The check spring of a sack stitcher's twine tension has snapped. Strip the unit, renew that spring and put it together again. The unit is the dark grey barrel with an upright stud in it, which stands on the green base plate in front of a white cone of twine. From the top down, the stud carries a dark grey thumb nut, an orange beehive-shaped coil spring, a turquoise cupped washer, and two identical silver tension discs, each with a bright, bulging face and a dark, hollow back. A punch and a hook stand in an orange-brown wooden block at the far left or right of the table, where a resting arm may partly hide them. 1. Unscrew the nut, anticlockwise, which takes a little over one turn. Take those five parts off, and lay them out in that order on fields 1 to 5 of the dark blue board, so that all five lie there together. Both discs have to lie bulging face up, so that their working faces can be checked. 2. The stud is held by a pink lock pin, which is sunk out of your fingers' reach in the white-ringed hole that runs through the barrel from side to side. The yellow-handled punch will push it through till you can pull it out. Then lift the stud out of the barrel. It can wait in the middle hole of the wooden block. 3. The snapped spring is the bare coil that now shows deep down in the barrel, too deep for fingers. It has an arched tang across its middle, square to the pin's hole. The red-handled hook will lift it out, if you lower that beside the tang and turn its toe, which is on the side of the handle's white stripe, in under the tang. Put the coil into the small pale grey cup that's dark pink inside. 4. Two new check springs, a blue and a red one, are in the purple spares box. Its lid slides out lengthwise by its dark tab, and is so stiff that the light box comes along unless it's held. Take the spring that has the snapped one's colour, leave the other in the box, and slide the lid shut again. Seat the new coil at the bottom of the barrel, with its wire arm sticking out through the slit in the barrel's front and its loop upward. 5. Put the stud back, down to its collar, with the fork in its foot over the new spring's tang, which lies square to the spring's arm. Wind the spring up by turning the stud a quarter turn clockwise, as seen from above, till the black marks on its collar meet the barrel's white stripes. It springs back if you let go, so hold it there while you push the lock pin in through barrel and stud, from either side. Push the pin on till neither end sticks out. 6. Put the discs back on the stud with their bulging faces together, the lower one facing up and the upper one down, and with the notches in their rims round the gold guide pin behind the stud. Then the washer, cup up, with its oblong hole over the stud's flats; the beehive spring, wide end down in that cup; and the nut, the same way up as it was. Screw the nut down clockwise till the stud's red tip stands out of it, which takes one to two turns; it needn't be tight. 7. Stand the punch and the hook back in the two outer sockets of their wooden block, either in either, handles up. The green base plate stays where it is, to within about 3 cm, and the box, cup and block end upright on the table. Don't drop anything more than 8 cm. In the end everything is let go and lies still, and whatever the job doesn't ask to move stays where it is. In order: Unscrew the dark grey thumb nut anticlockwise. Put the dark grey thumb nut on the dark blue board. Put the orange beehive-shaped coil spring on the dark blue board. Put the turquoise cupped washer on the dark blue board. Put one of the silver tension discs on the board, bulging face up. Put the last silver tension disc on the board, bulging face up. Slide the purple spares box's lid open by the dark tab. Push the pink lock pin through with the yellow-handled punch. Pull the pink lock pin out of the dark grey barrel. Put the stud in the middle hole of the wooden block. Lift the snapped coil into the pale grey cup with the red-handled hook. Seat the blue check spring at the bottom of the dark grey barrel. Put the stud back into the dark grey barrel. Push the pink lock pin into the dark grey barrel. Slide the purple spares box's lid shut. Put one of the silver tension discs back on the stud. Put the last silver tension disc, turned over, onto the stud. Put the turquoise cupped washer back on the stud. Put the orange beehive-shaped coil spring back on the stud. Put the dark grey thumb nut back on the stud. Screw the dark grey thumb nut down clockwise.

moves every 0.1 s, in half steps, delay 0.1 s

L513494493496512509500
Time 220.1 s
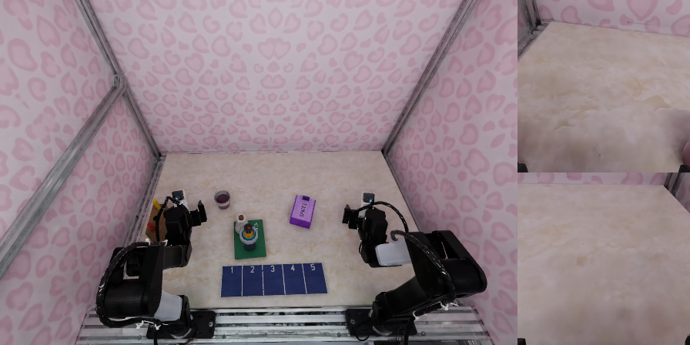C551 R598705372519538591598490483092 L432698373486537592598496517092

L526486486492526518500
L537478482487538525500
L547476480486544530500
L551482481482548530500
L553486482480550531500
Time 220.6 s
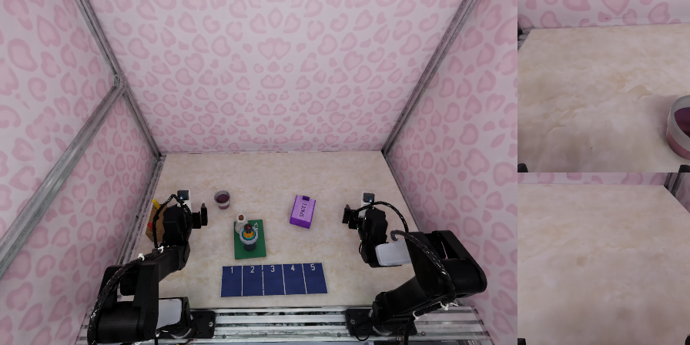C551 R598705372519538591598490483092 L438694369498541591600509499092

L557484479480552531494
L557484478481552533494
L554484474481552533493
L556484474480552531500
L555484472482552530493
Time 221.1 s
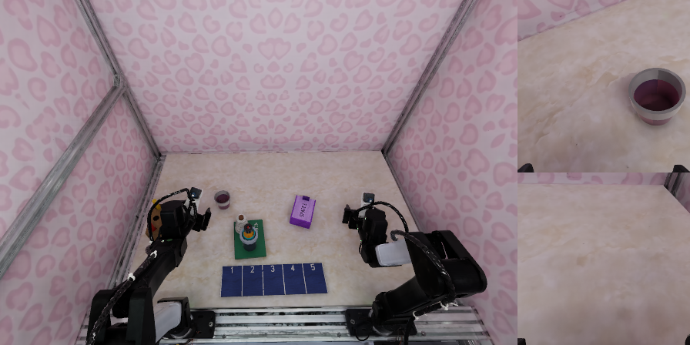C551 R598705372519538591598490483092 L445691366512551585593524472084

L557484469482552530495
L554484468482552530493
L554480468482552530500
L552480468482552530494
L550480467482552530500
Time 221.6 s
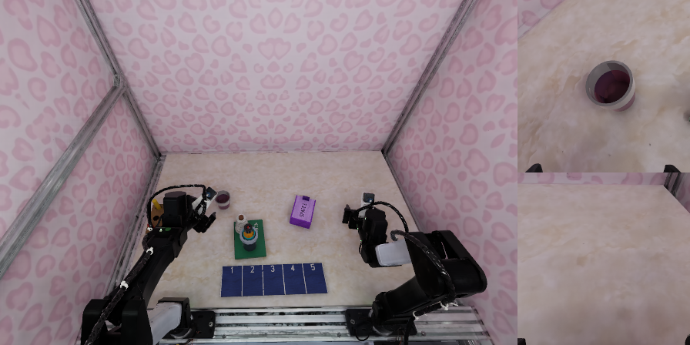C551 R598705372519538591598490483092 L454687362525563574575536444073

L550486465480552529494
L547490463480550529495
L549492461478550529493
L547490461480550529495
L545488462480548529494
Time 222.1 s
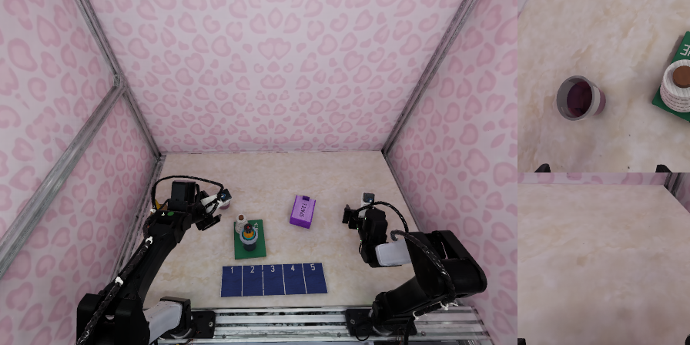C551 R598705372519538591598490483092 L464682358533575557544541420062

L539488461480548531500
L537488461481546533495
L535488462479546533500
L532488460479546533500
L530488459479544533500
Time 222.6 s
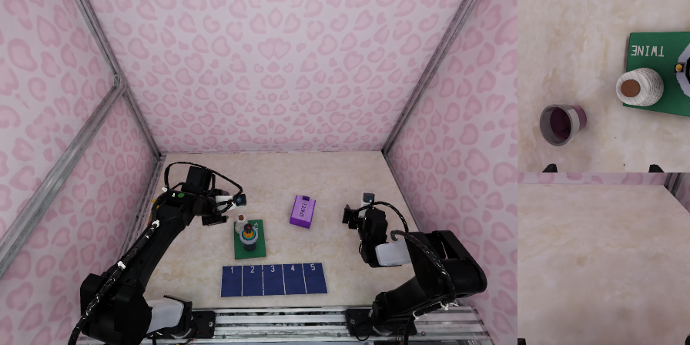C551 R598705372519538591598490483092 L474678354533586539511538408056

L528488457479544533500
L527488455479544535500
L526490458479544535500
L523492456477544536500
L521496457477544536500
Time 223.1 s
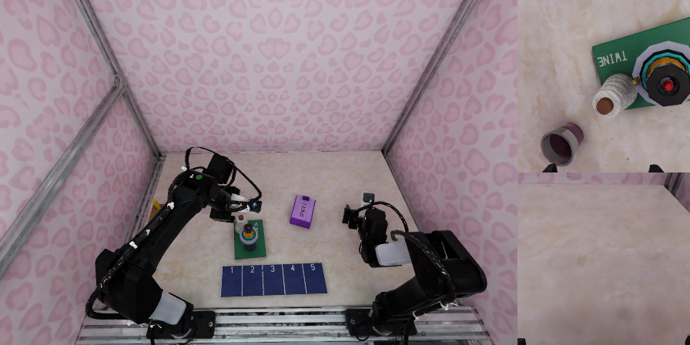C551 R598705372519538591598490483092 L482674349525594523477529407056

L519498455477544536500
L518502453477544536500
L515504456479542533500
L504506462482532529500
L497512468483524524500
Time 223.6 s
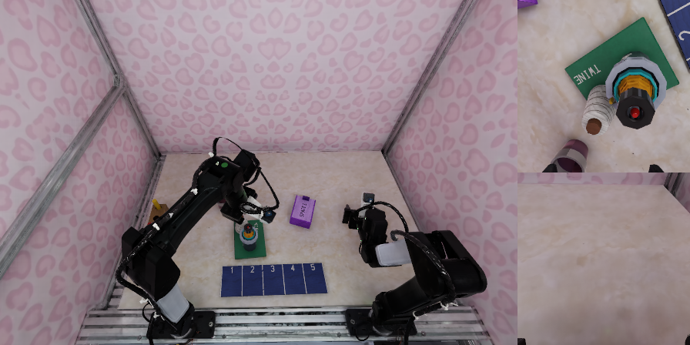C551 R598705372519538591598490483092 L490674345512599510449515415056

L494514473486518519500
L497514476487518517500
L500514480489516515500
L500512482489516515500
L502512481489514515500
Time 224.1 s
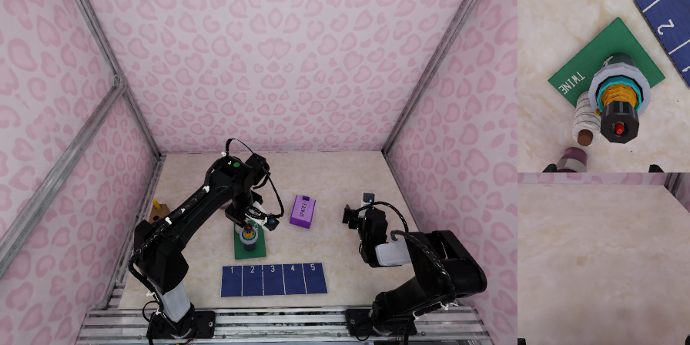C551 R598705372519538591598490483092 L491676343505600505440507420056

L500510482490514512500
L497506484492510510500
L493502485491506508500
L491500488493504508500
L493500487491502506500
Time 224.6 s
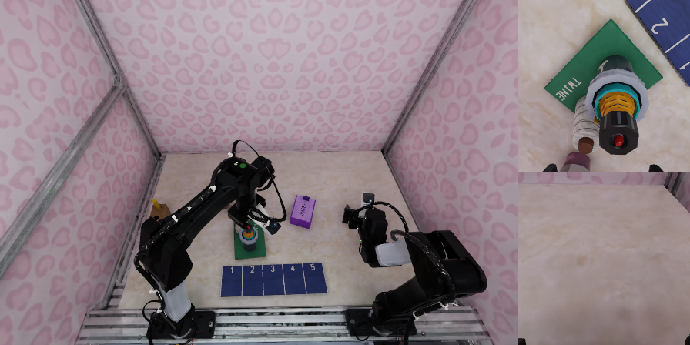C551 R598705372519538591598490483092 L492678342502600503437504423056

L493500487493502506500
L494502489493502506500
L496502489495502503500
L497500495
hold
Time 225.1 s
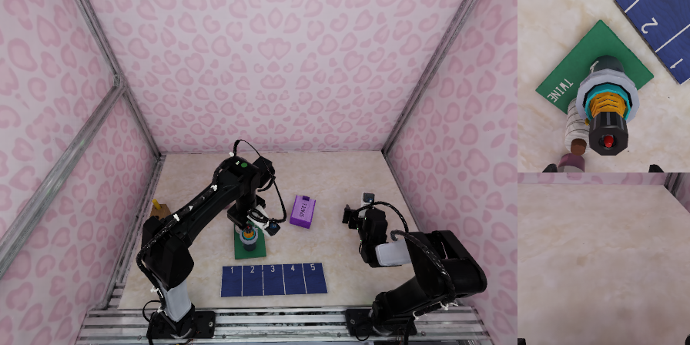C551 R598705372519538591598490483092 L491678341500600500436500423056

hold
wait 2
L504516501502498498500
L504530501
L506536501503498497500
L506532501503498497500
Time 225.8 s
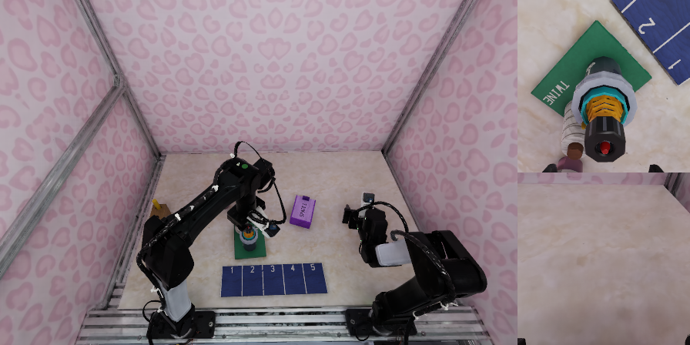C551 R598705372519538591598490483092 L490680340499600499435498424056

L507522503505498495500
L505518503507498494500
L502516502505496495500
L502512502505496495500
L502510500505496495500
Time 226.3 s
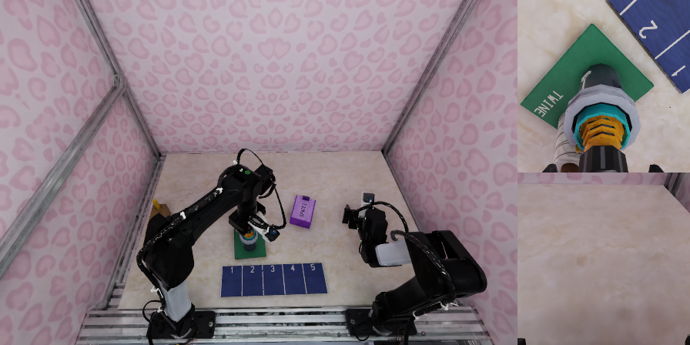C551 R598705372519538591598490483092 L491686340498600498435497424056

L500510498505498495500
L500504498505498497500
L500496500505498495500
L502492500505496495500
L500492500505496495500
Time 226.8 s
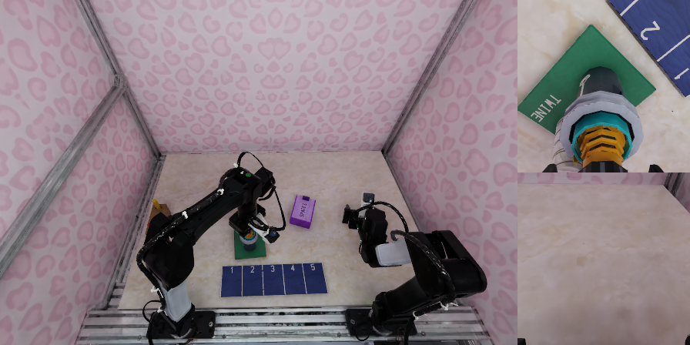C551 R598705372519538591598490483092 L490689340498600498435497424056

L500492500505496495500
L500492500505498495500
L500492498505498497500
L500494498
hold
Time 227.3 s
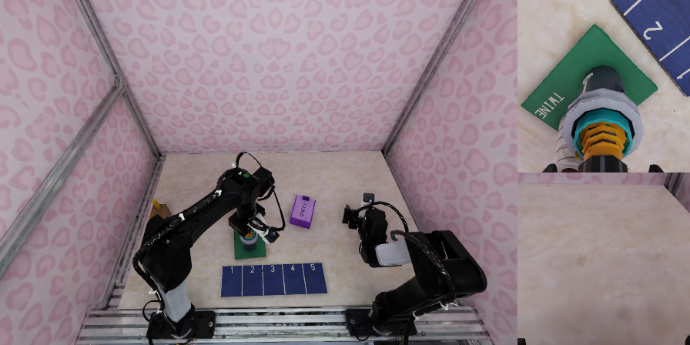C551 R598705372519538591598490483092 L490687340500600500436500423056

hold
hold
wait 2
L500502500498500500495
L500502500498500500495
L500502500498500500490
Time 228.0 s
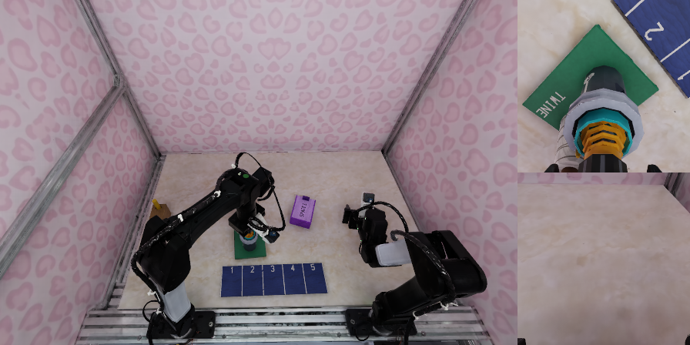C551 R598705372519538591598490483092 L491687340500600500436500423052

L500502500498500500490
L500502500498500500490
L500502500498500500490
L500502500500500500490
L500502500500500500490
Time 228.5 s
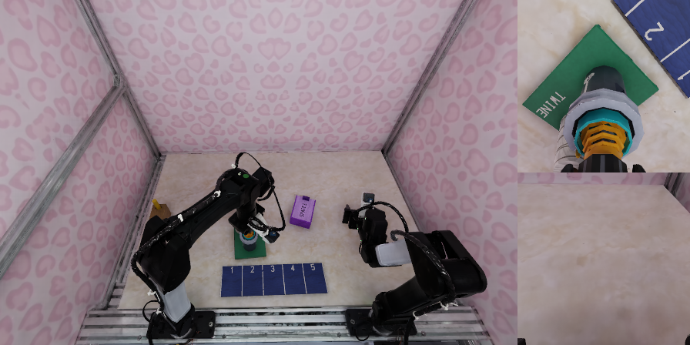C551 R598705372519538591598490483092 L491687340500600500436500423034

L500502500500500500490
L500502500500500500490
L500502500500500500490
L500502500500500500495
L500502500500500500495
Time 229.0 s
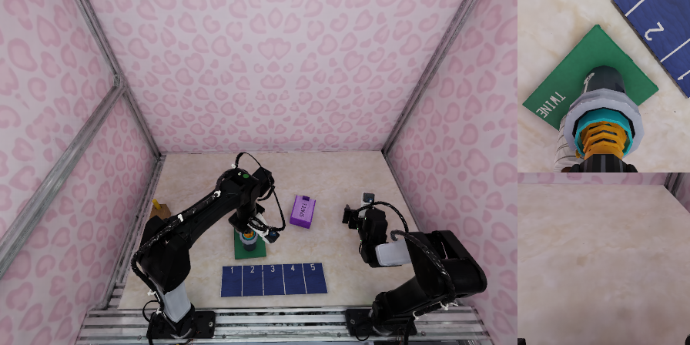C551 R598705372519538591598490483092 L491687340500600500436500423028

L500500500498454500495
L500500500498408500505
L500500500498370498500
L500500500498350498500
L500500500498340498500
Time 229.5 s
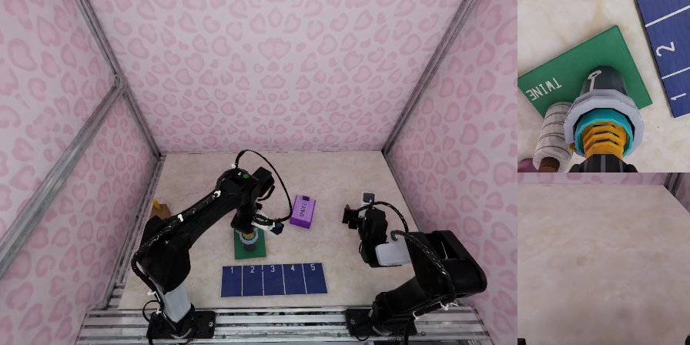C551 R598705372519538591598490483092 L491687340500600500471500404028

L500500500498334498500
L500500500498332498500
L500500500498332498500
L500498500498332498500
L500498500498330498500
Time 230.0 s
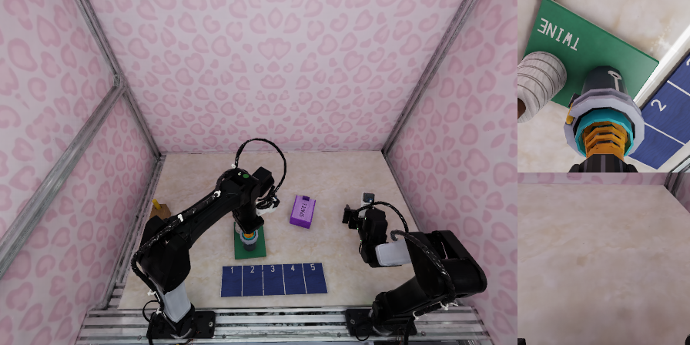C551 R598705372519538591598490483092 L491687340500600500570500429028

L500498500498330498500
L500498500498330500500
L500498502498330500500
L498498500498330500500
L498498500498330500500
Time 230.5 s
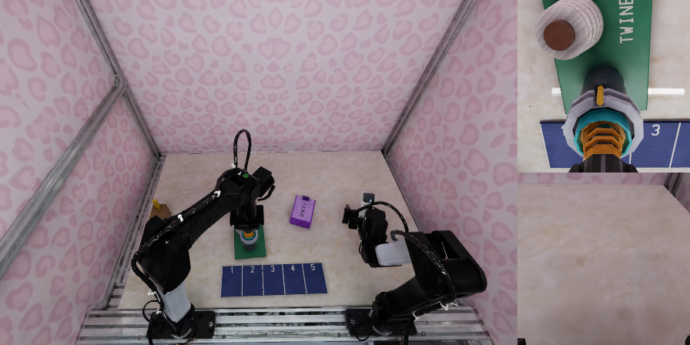C551 R598705372519538591598490483092 L491687340500600499598500522028

L496498501498330500500
L496498501498330500500
L496498501498330500500
L496498501498376502500
L496498501498422502500
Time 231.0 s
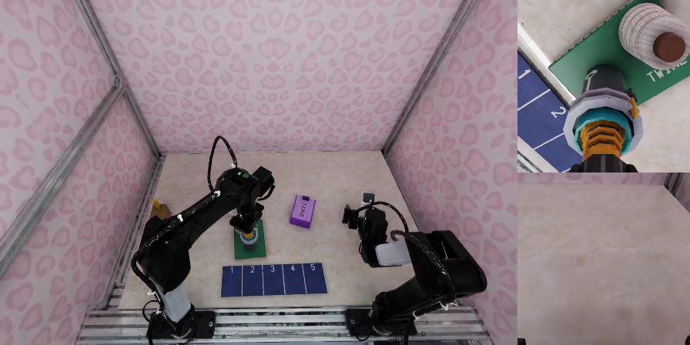C551 R598705372519538591598490483092 L491687340501600499545500590028

L496498501498460502500
L496498499498480502500
L496498499498490502518
L496498499498494502518
L498498498498498502512
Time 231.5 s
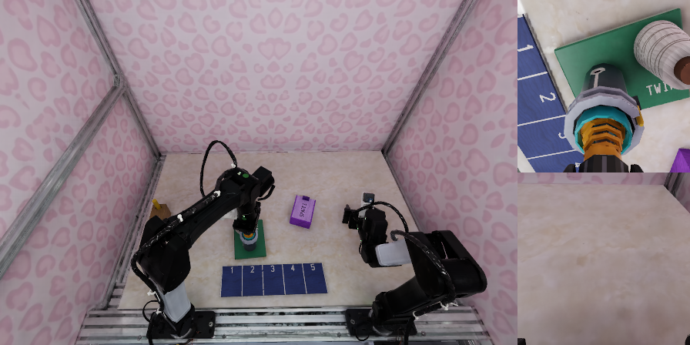C551 R598705372519538591598490483092 L491687340502600499521500598039

hold
hold
hold
L498500502502546502500
L498500502502592502500
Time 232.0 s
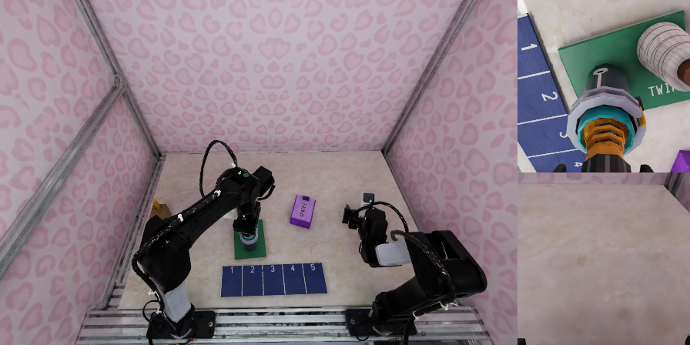C551 R598705372519538591598490483092 L491687340501600498523501597045

L498500502502630502500
L498500502502650502500
L498500502502660502500
L501500504502664502500
L501500504504666501500
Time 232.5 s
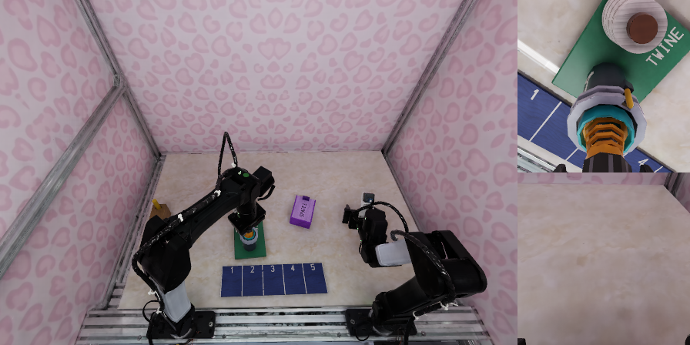C551 R598705372519538591598490483092 L491687340500600498582501557045

L501500506504668499500
L501500506504668499500
L501500506504668499500
L503500503504670499500
L501500506504670499500
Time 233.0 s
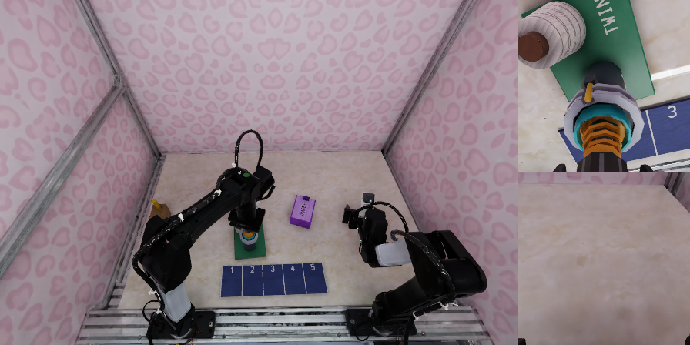C551 R598705372519538591598490483092 L491687339499600498593500464045

L503500505504670499500
L501500506504668499500
L504500507506670499500
L504500507506670499500
L504500507503670497500
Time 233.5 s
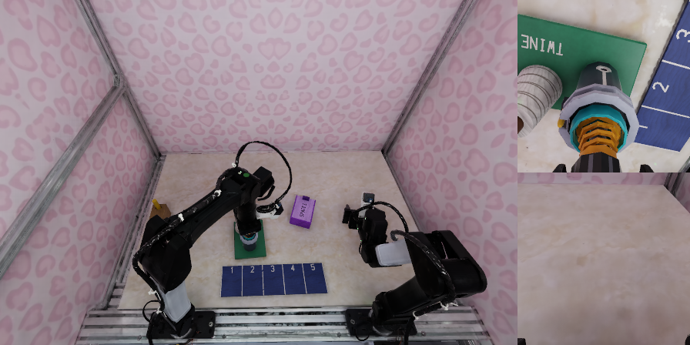C551 R598705372519538591598490483092 L490687339498600498511498401045

L504500507503668497500
L504500507503668497500
L505500505503670497500
L505500505503624497500
L505500505503578497500
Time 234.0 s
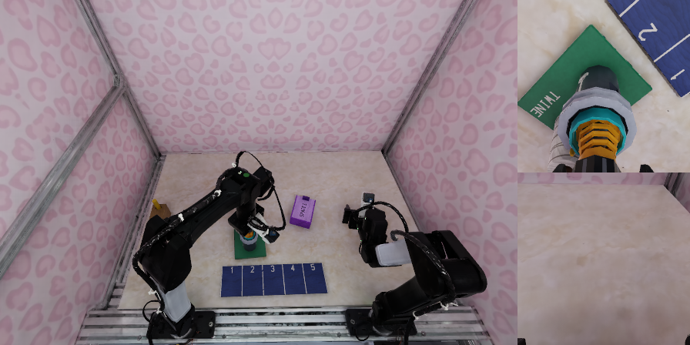C551 R598705372519538591598490483092 L490687339499600499425498433045

L506500507503542497495
L505500505503524497495
L505500505503514497490
L505500505503508497490
L505500505503504497490
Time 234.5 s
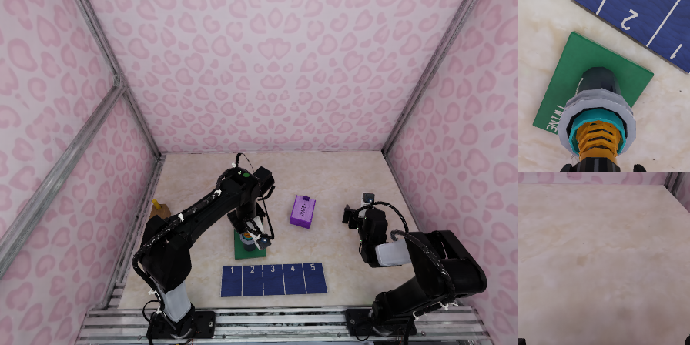C551 R598705372519538591598490483092 L490687339499600499415498447033

L503500505503502497490
L502500502502500498490
L500500500500500500490
L500500500500498500495
L500500498500498500495
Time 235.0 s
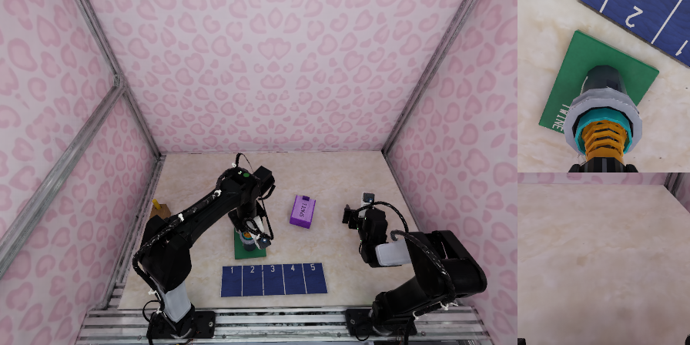C551 R598705372519538591598490483092 L491687340500600500414500448028

L500500500500454500495
L500498500500408498505
L500498500500370498500
L500498498500350498500
L500498498500342498500
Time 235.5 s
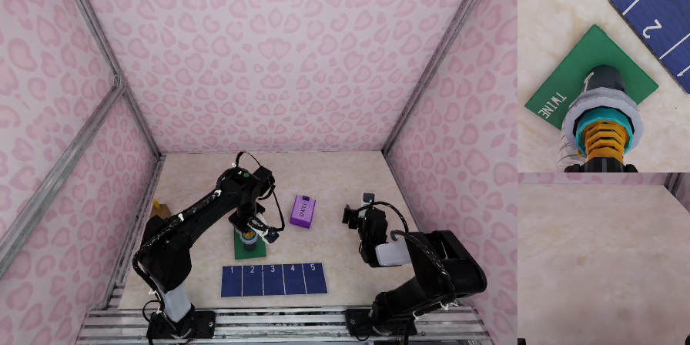C551 R598705372519538591598490483092 L491687340499600500448500415028

L500498498500336498500
L500498498500334498500
L500498500500332498500
L500496498500332498500
L500496498500332498500
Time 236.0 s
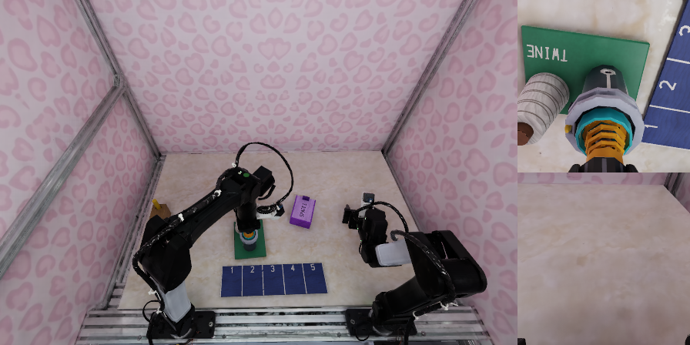C551 R598705372519538591598490483092 L491687340499600500541500409028

L500496500500332498500
L500496498500332498500
L498496500498332498500
L498496500500330498500
L498496498498330498500
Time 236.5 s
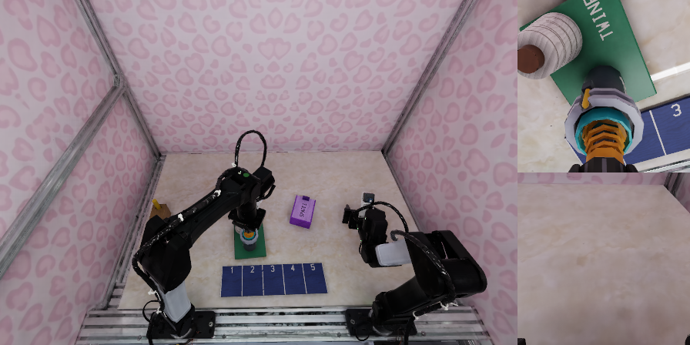C551 R598705372519538591598490483092 L491687340500600499599500483028

L500496498498332498500
L500496498498332498500
L500496498498332500500
L500496498498330500500
L498496498498330500500
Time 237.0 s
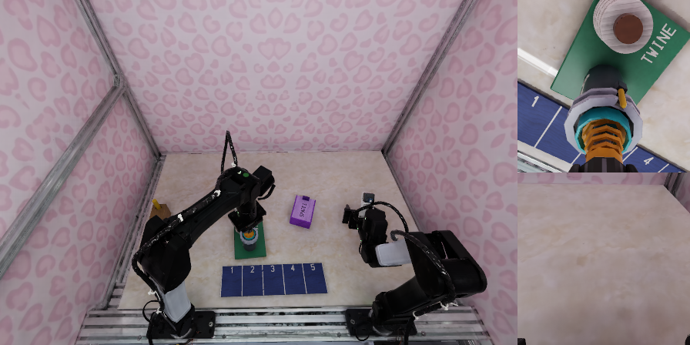C551 R598705372519538591598490483092 L491687340501600499568500573028

L498496498498376500500
L498496498498422500500
L498496498498458500500
L498496498498476500500
L498496498498486502500
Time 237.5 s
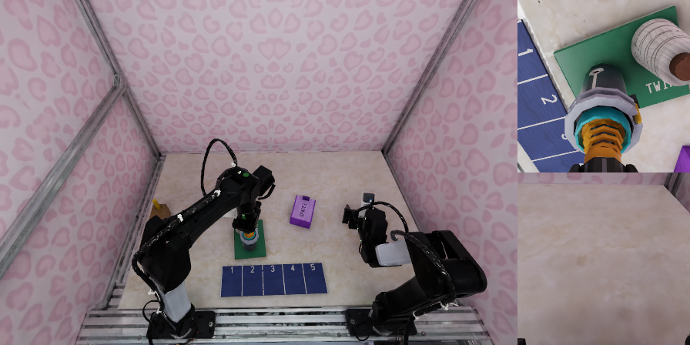C551 R598705372519538591598490483092 L491686340501600499524500597028

L497496497498492502500
L498496498
L498496498
hold
hold
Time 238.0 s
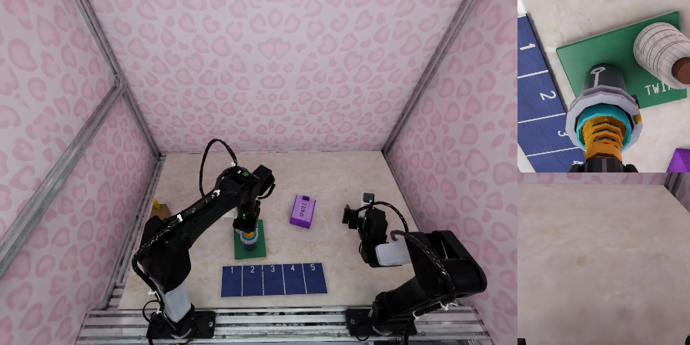C551 R598705372519538591598490483092 L491685340501600499520500598028

L498504498
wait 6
L498490500
L498480500
L498464500
L498454498502502500500
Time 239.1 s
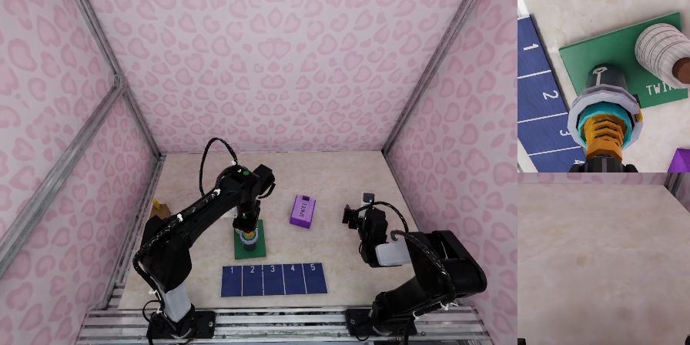C551 R598705372519538591598490483092 L491684340500600499520501598028

L490444484502516500500
L483438469502530500500
L478452456502544500500
L474460448504552499500
L474478444504558499500
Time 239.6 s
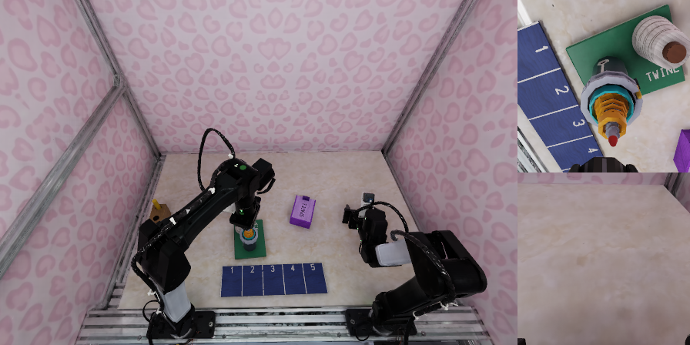C551 R598705372519538591598490483092 L490675337501600500536499593028

L472498445500560502500
L475520450500560502500
L478534454502560500500
L481542459503560497500
L486544464507560494500
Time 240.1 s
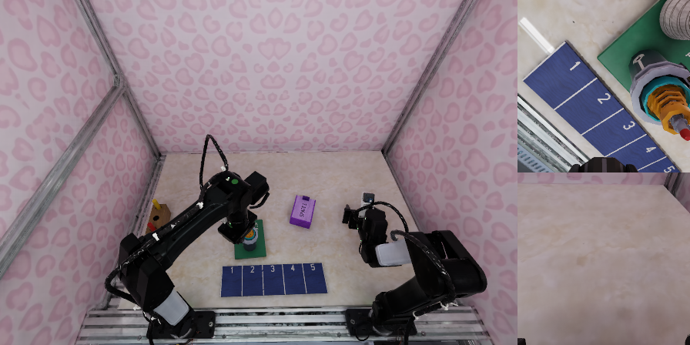C551 R598705372519538591598490483092 L484679326498600496563504577028

L491546469509560492500
L494548471509560492500
L494548473510560492500
L494548473510560490500
L494548473510560490500
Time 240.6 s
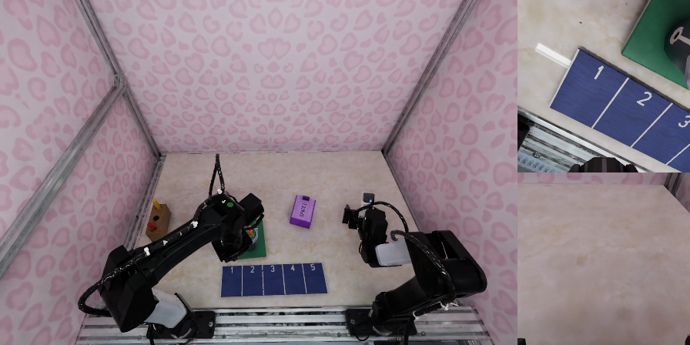C551 R598705372519538591598490483092 L479691316497600495588505547028

L494548473508560490500
L497558476509556492500
L499568478509554492500
L503576485509544492500
L507570494510536490500
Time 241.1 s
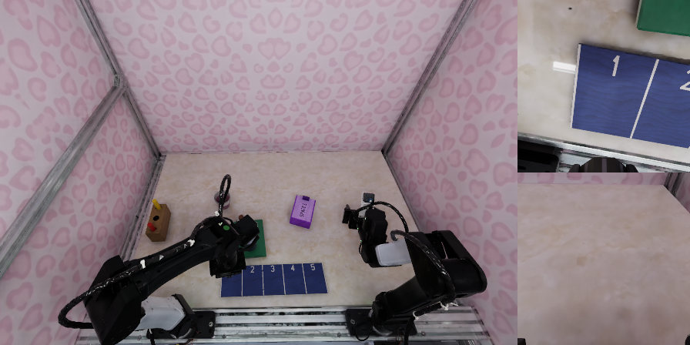C551 R598705372519538591598490483092 L475704307495600494599506515028

L511560504512528487500
L517540511512518487500
L517532515512512487500
L519528514510508490500
L515532511509506492500
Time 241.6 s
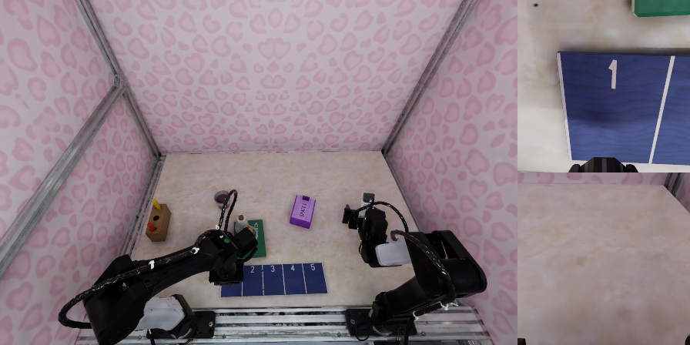C551 R598705372519538591598490483092 L475713306497600496600503504028

L512530508507506494500
L510526508507504494500
L508518509507504494500
L508518509505502495500
L506520507505502495500
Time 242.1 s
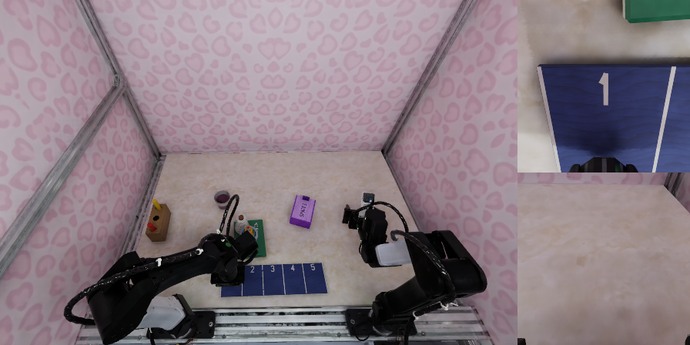C551 R598705372519538591598490483092 L476718307499600497600501502028

L503522505
L503520503
L505512505
L506508507
L505506505
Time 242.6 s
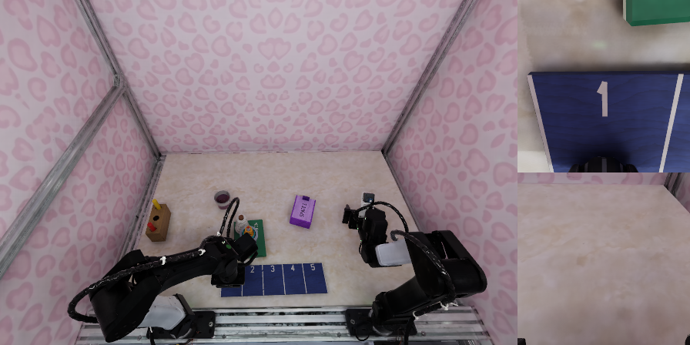C551 R598705372519538591598490483092 L476720307499600498600501501028

L503506505
L503504503
L501504504
L502504502
hold
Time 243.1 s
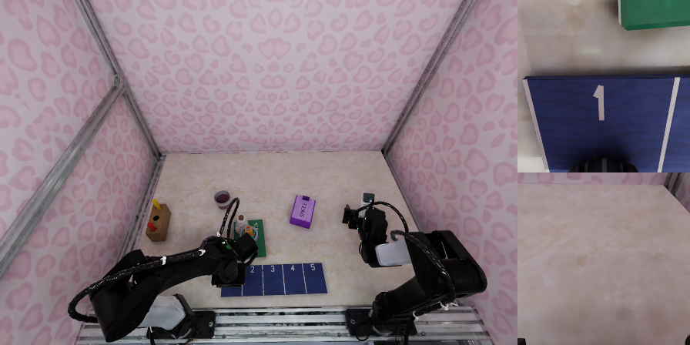C551 R598705372519538591598490483092 L476721307500600498600500501028

hold
L501498504
hold
hold
hold
L500498500500500500522
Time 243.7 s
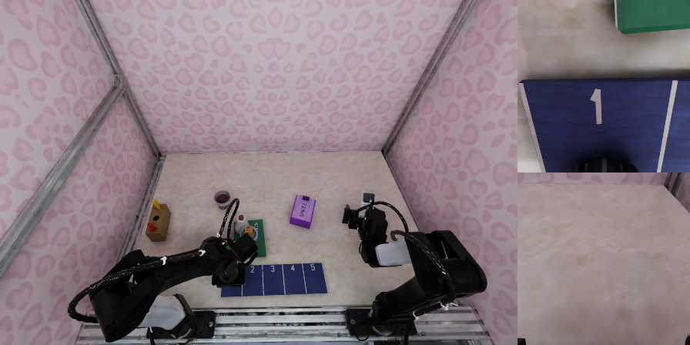C551 R598705372519538591598490483092 L477721307501600499600499501028

L500498500500500502522
L500500498500500502514
hold
hold
hold
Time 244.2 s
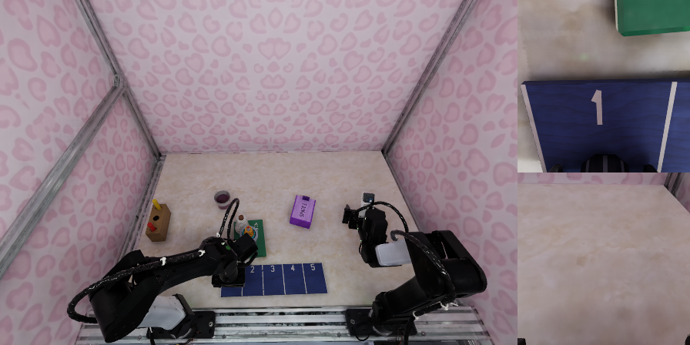C551 R598705372519538591598490483092 L477721307500600500600500501049

L500472498
L498446498
L502412508500502500500
L505394515500504500500
L499392513497508503500
L491396506495510505500
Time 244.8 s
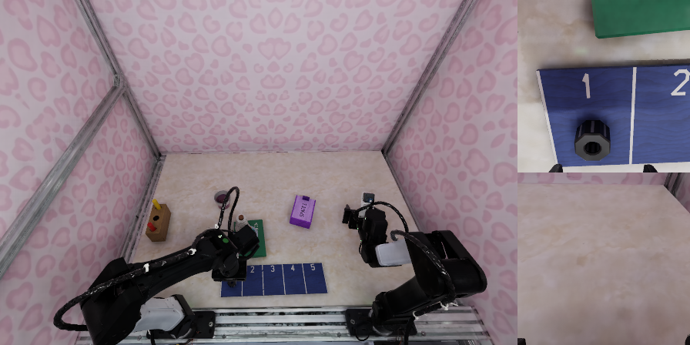C551 R598705372519538591598490483092 L480706310503600503600497499049

L490398512493518508500
L496394521493524508500
L505414540493536508500
L511438549492544510500
L504470536492538510500
